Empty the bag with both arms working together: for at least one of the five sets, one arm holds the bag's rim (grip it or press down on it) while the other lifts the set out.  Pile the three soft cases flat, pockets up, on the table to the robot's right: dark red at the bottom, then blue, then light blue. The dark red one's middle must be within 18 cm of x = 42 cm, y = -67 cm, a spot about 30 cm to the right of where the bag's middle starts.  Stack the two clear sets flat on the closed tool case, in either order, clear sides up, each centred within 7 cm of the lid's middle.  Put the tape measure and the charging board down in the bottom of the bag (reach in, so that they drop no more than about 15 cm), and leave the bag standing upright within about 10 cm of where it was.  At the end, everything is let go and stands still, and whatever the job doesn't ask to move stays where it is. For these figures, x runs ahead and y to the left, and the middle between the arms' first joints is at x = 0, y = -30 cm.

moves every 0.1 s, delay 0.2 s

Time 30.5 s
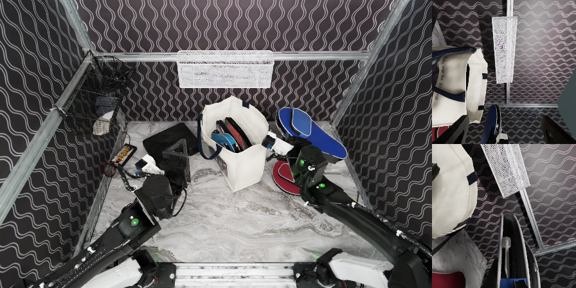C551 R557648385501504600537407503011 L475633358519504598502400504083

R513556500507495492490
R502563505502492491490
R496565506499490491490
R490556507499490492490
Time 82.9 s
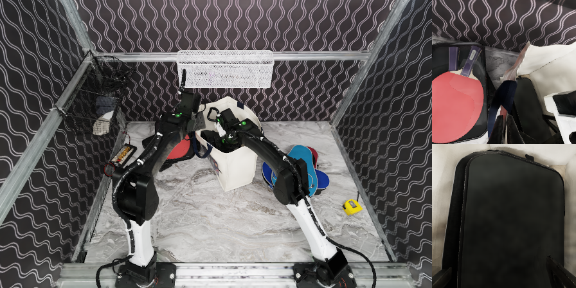C551 R497696413466588533590520539093 L473666417503569572598484511006

R497526492495499496500 L500507499
R497525492495499496500 L500507499
R497525492495499496500 L500507499
R497525492495499496500 L501507499
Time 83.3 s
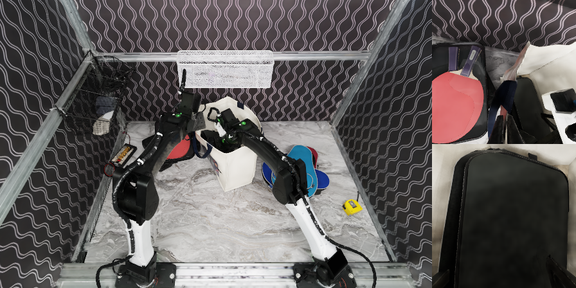C551 R497697413465588532590521539093 L473666417503569572598484511006

R497524491495499496500 L501507499
R498523491495499496500 L500507499
R498523491496499496500 L500507499
R501522492494499499500 L501507499
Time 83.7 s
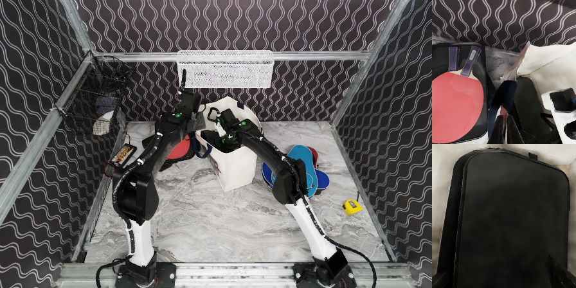C551 R497697413465588532590521539093 L473666417503569572598485511006

R504522494493499501500 L501507499
R506518493495499499500 L500507499
R509513494496500496500 L500506499
R515503495499501493500 L500507499
R519496497500501491500 L501506499
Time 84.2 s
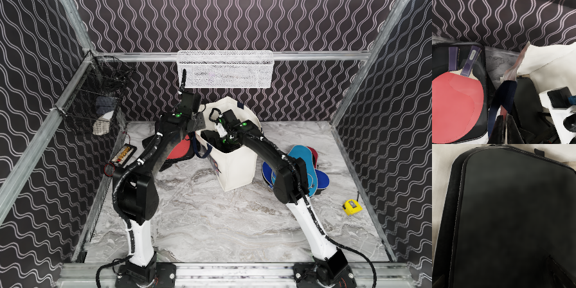C551 R496699414460587529588527540093 L473666417503569572598485511006

R526489500502501488500 L501507499
R532482502503502486500 L501507499
R535479504504502486494 L500506499
R539481507505502486494 L500507499
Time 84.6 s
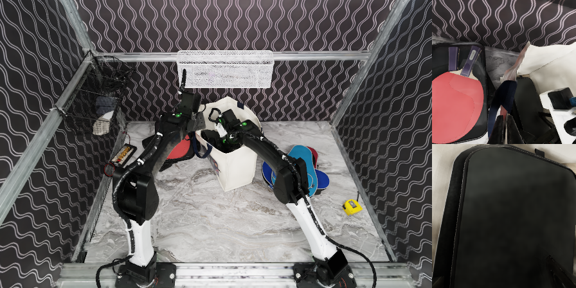C551 R497697413463588530588523541093 L473666417503569572598485511006

R540483509505503486487 L500507499
R544484511506504485490 L501507498
R547484514507505485480 L500507498
R549491514506505485485 L500507498
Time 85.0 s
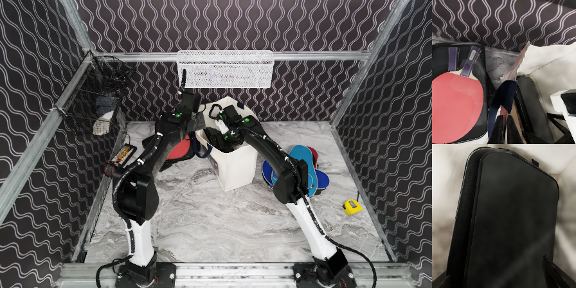C551 R500691414468588534588515544082 L473666417503569572598484511006

R552490515507506486475 L499507498
R556493517507508486483 L500507497
R557496517506509486476 L500507497
R556502518505510487485 L500507497
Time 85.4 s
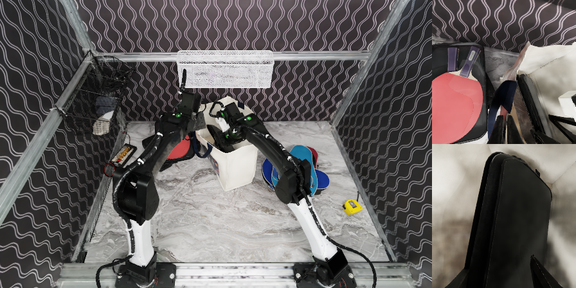C551 R501687414467587538587512548054 L473666418503569573598484511006

R551507515503510487491 L500507497
R547512514501510487500 L500507497
R543514512500510487500 L500507497
R541516510499510487500 L500507497
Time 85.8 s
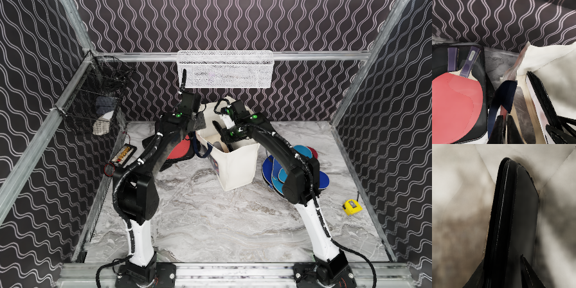C551 R505683416467584542587510549035 L473666418503569573598484511006

R539516509499509487500 L500507497
R526508506500506492500 L500507498
R509501502501502496500 L499507498
R497497499 L499507497
